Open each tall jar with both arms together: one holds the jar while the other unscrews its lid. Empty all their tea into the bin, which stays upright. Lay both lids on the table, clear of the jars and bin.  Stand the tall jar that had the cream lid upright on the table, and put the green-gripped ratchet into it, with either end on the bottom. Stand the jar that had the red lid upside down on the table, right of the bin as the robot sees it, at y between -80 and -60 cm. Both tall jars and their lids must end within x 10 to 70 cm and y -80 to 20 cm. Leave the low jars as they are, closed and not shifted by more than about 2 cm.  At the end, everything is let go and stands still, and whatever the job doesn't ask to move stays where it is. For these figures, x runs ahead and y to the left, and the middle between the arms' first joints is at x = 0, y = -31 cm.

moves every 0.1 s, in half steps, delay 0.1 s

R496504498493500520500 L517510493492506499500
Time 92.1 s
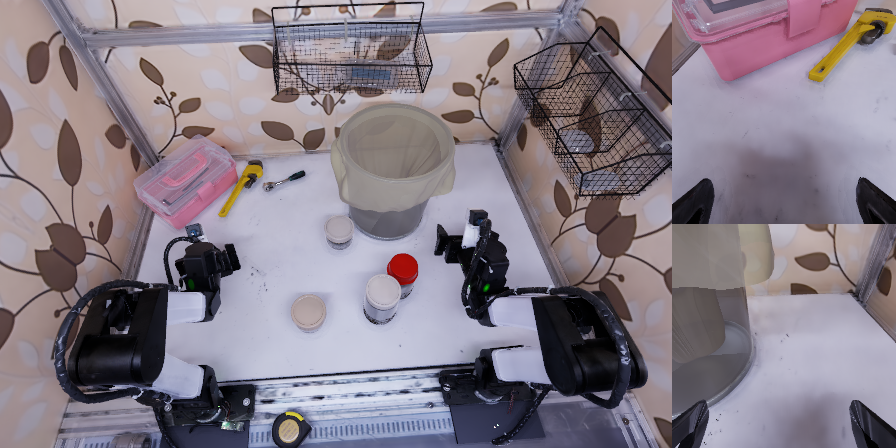C556 R574689378497526597600503502093 L413705369471554579594501533093

R492506493485500539500 L533518488482512501500
R492476493481504575500 L569518483472526500500
R490442499480508603500 L603508483468538502500
R482396501481510627500 L631486488468550502500
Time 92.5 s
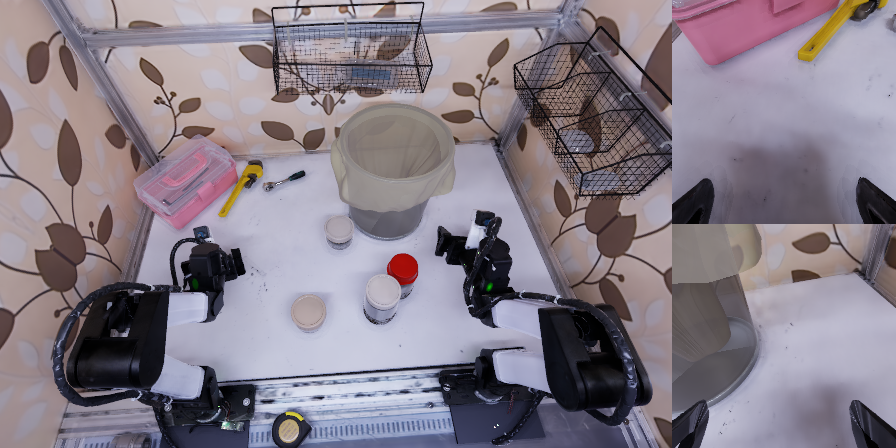C556 R575687377493531595596529498093 L421708367479562576597504524093

R472380494474508638500 L645476487466556502500
R459376479464502642500 L648470475464558501500
R450372468456498641500 L647466465462558501500
R437376453448492635500 L644462452462556503500
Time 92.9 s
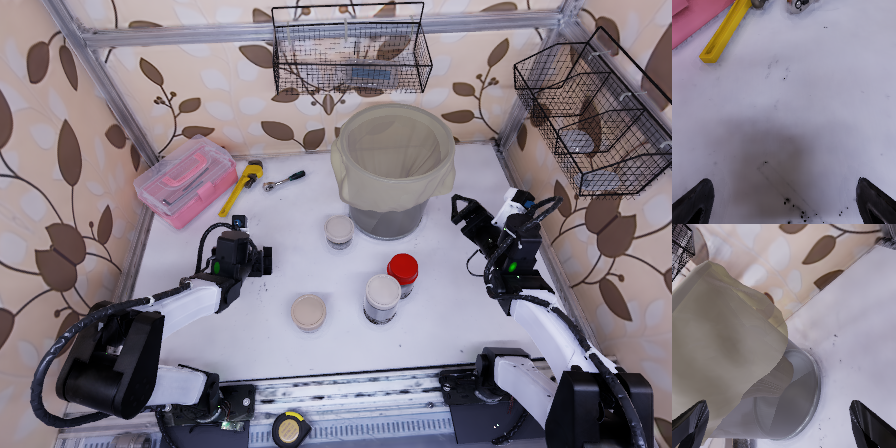C556 R572662377478525594559581492093 L446701367501570571600505493093

R430376443443490628500 L638456446464556503500
R425376430439486618500 L635452436466556506500
R425374424438484610500 L629450429465554507500
R429378425443482594500 L626452423465554509500
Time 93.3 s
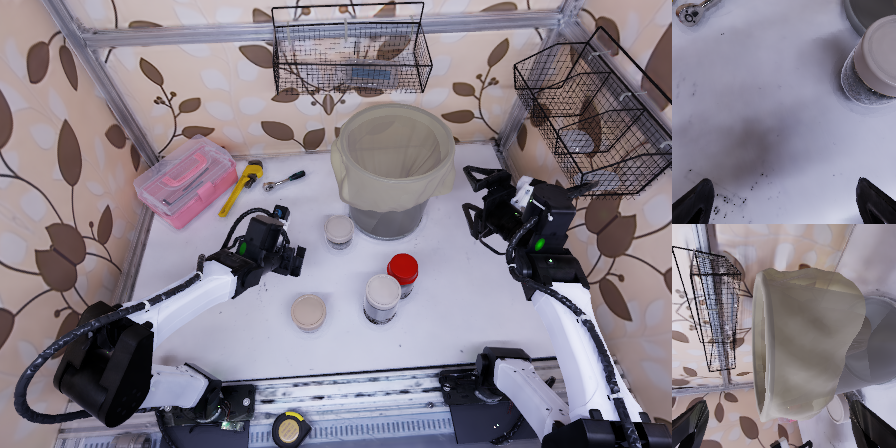C556 R564639371458526587506597475093 L470690362521578559593503463093

R431386429448480582500 L622458419465554511500
R446412446464482558500 L617464410467554514500
R461436463477486536500 L615466406471554516500
R476470478486492521500 L617472402475554518500
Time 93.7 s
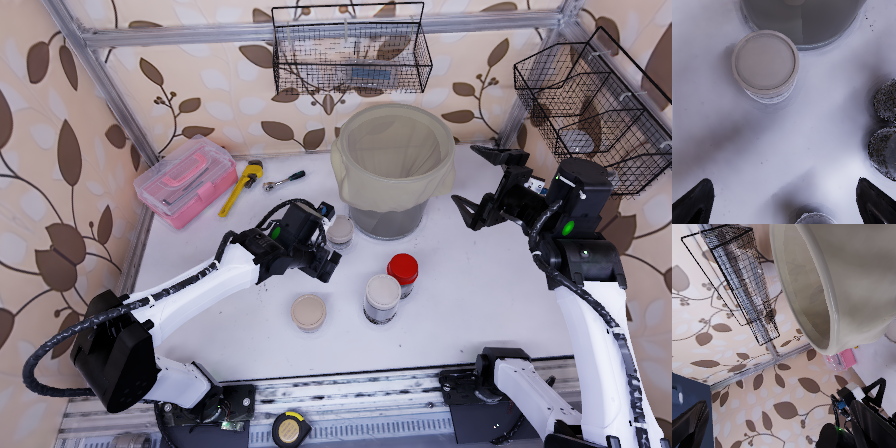C556 R556623363444523580478589459093 L493681352533584542579500438093

R485484485491494511500 L617478402476554520500
R489488489496496506500 L609488408482550521500
R493484491 L598496415485546519500
R492482493 L569504435489534515500
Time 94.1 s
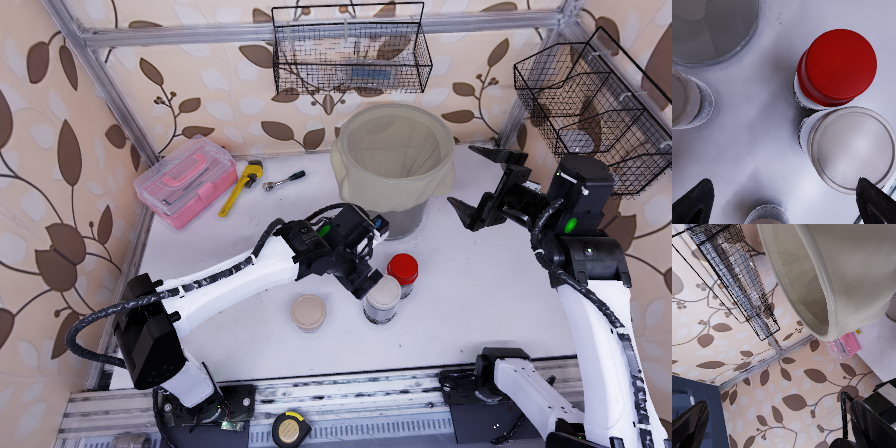C556 R555623362442525578475585454093 L514676339537589527559500419093

R492478493506496502500 L550504453493524512500
R494482494506496500500 L520504473495512508500
R496488496 L507502486496506506500
R498490498 L498500494496504504500
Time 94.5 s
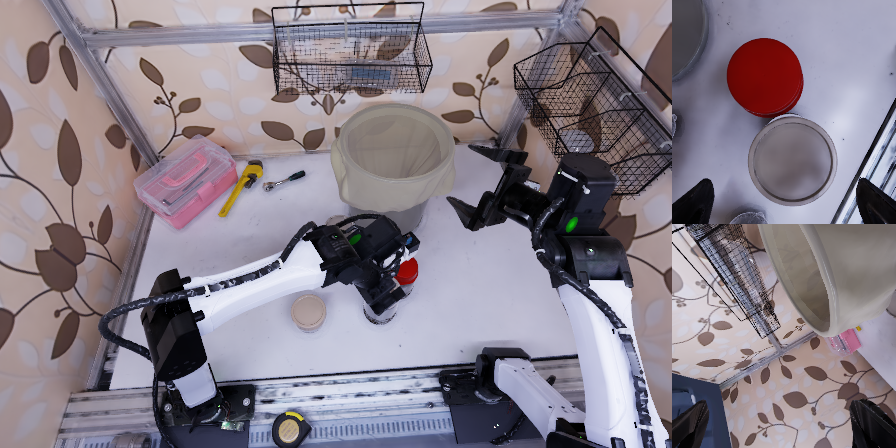C556 R554622361441524577475585454093 L521677333536591522551501414093

R498492498 L498500494496504504500
R500496500 L500500496
L500498496
hold
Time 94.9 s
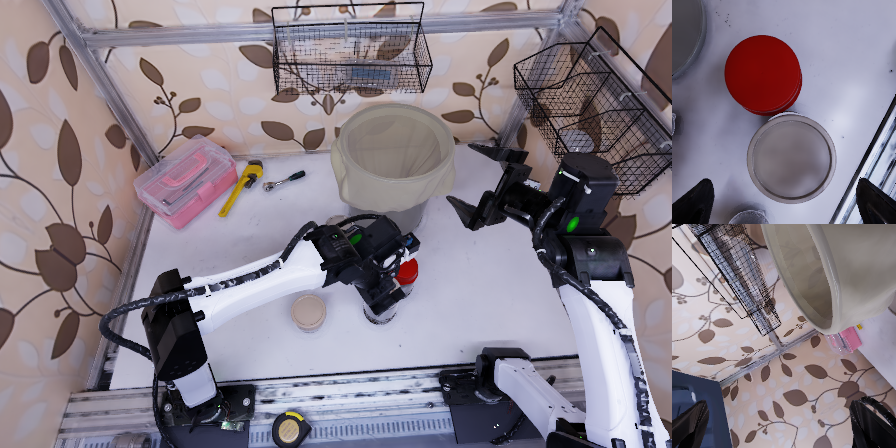C556 R554621361441523577475586455093 L521677333536591521550500413093

L498502496
L498502498
hold
hold
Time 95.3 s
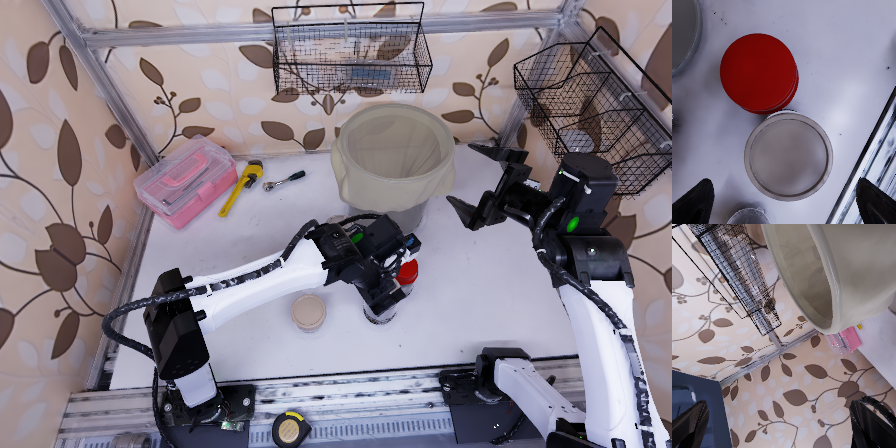C556 R554621361441523577475586455093 L521677332535592519549500413093

hold
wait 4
L506504502502498498500
L512508505
L518524507504498496500
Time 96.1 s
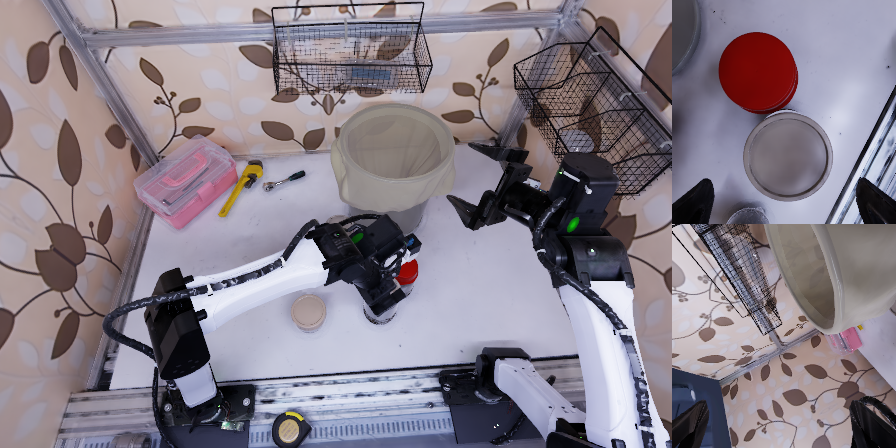C556 R554621361441523577475586456093 L521677332535592520549500413093

L522538508
L518550505
L512560503
L506552500500498502500
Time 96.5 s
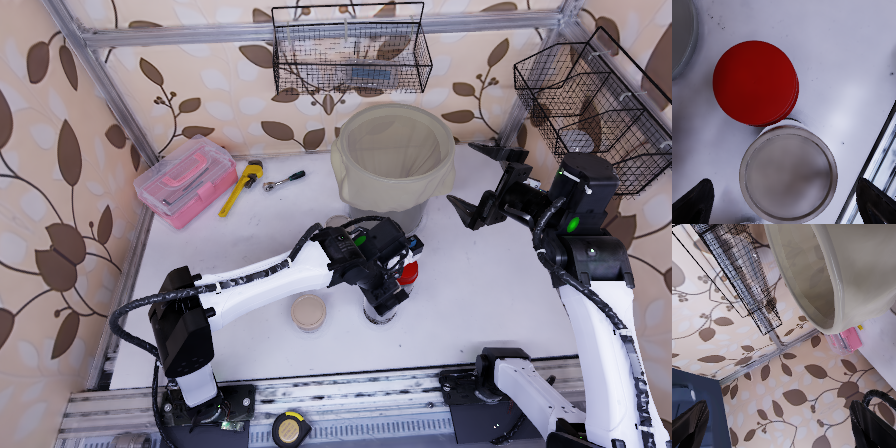C556 R554621361441523577475586456093 L523682334536591520549500413093

L502540500500498504500
L500526500
L498518498
L498516496
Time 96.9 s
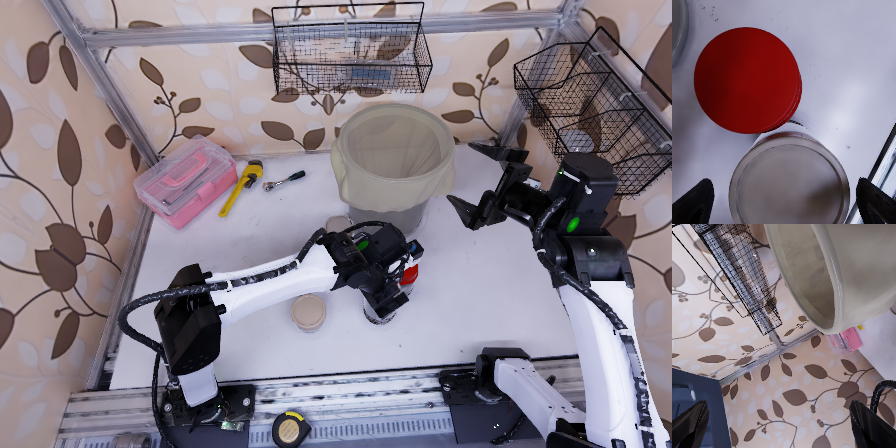C556 R554621361441523577475586456093 L524685334536591520549500413093

L496518496
L496518496
L496518496
L496514498
L498508500
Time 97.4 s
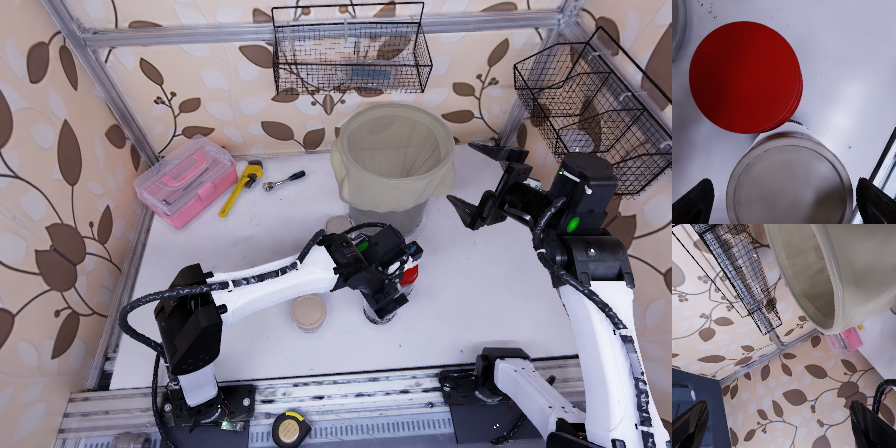C556 R554621361441523577475586456093 L523687334535592520550500413093

hold
hold
hold
hold
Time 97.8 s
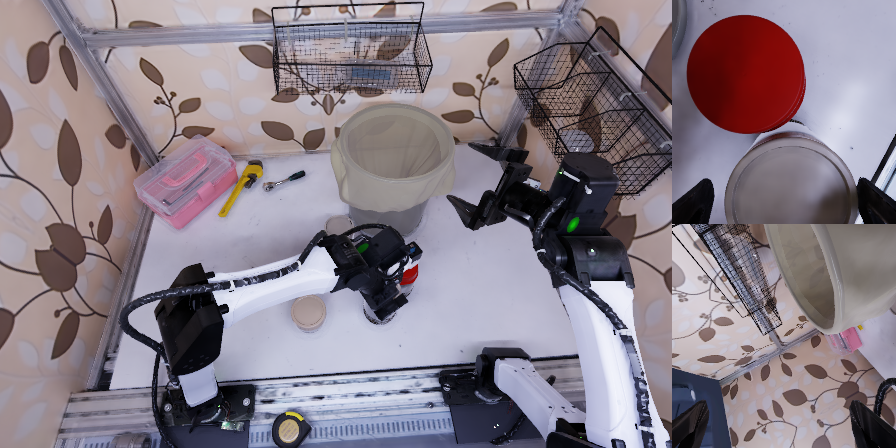C556 R554621361441523577475586456093 L524687334535592520550500413093

hold
hold
L500500498500500500460
L498500498500500500460
L498500500500500500460
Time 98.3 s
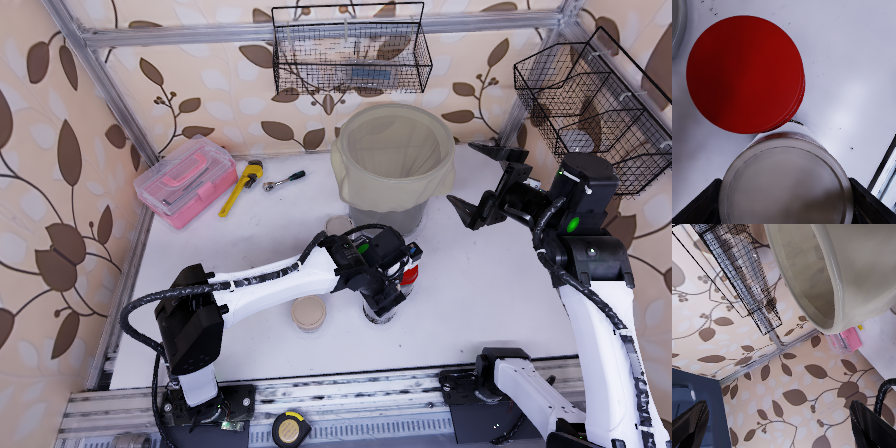C556 R554621361441523577475586456093 L524687334535591521550500413078

L498500500498500500460
L498500500498500500460
L492494495498502502490
L485486491498502506490
L477462488500512506490
L467436484501520508490
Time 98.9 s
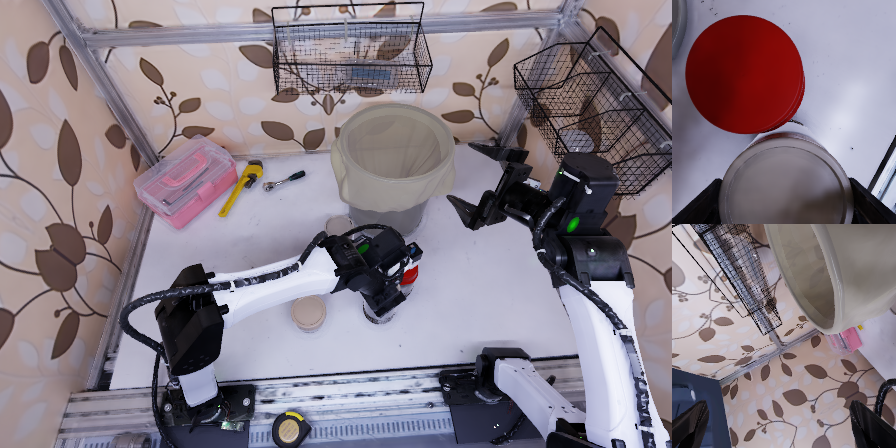C556 R554621361441523577475586456093 L523687334534592520550501413078

R491504489498496502500 L453404487514546505490
R481508481498490502500 L445374486526570498490
R461514457498480502500 L440350498543594487490
R443522436496470504500 L437342505556610480490
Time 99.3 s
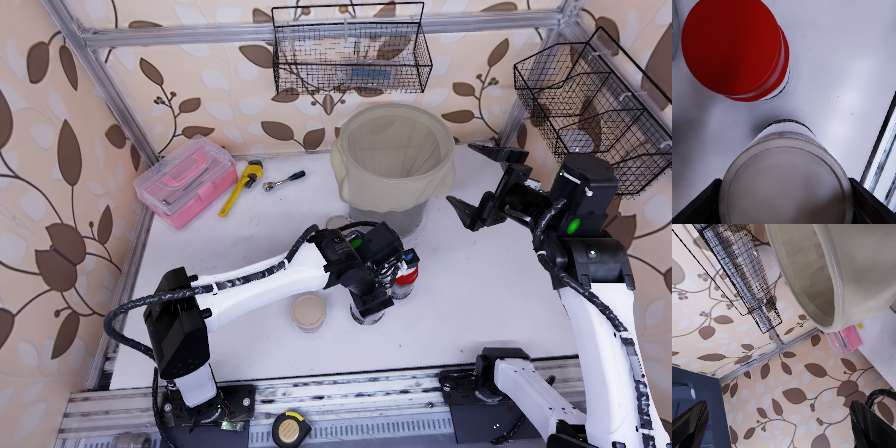C556 R552621359438522576476587456093 L515677332534592518526509404078

R424530416496458504500 L446352504568616477490
R415534408494452504500 L454370499574618475490
R414538414494450504500 L474370496583612468490
R419536424494452502500 L494358500588608454490
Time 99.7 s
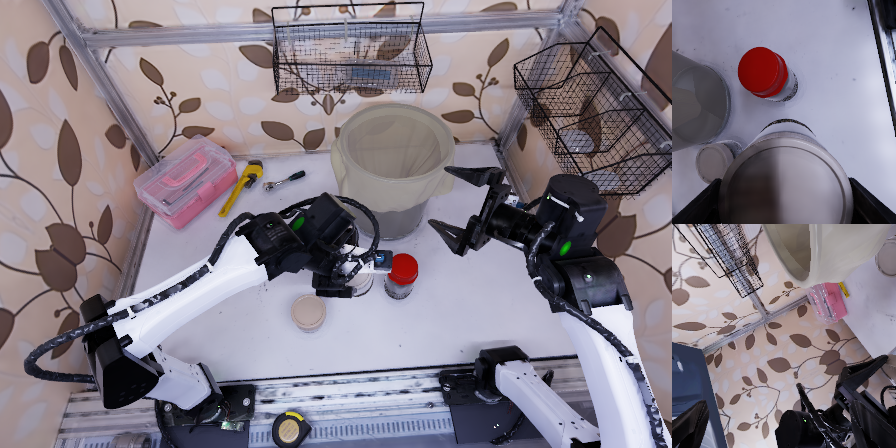C556 R539623345422519559486587453093 L504659333552582522480537409078

R442532450492464501500 L508340501595602441490
R458524469494474502500 L514326499597596431490
R479512484498486502500 L512332495591584430490
R486506493498492500500 L509338491585574432490
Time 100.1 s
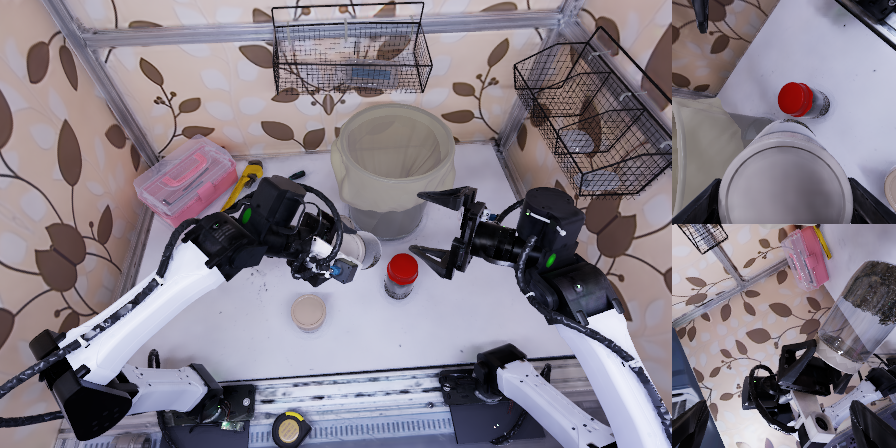C556 R532628338413521545494586449093 L502644337578559522462572441078

R492502497 L505372488564554447490
R494502498 L501400488547536459490
R496502500 L501424484532526472490
R496500500 L501436482524518480490
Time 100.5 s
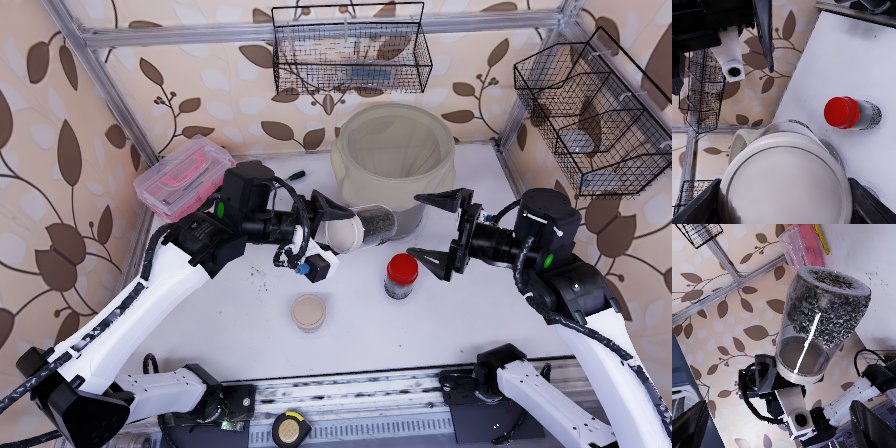C556 R531628338413521544494585448093 L501635338590541517468587463078

L501442482519514481490
L501446484517512483490
L499448486517510485490
R500496498 L499450486517510485490
